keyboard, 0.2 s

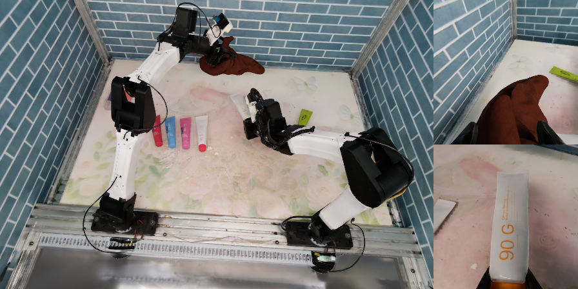R 130 735 535, -28 64 72, 93 0 36, 28. L 54 590 739, 87 37 31, 31 8 -95, 55. Camera 830, 2 86 51, 100 -2 0

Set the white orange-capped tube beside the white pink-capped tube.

R> x19 L> a1 w1 k1 x23
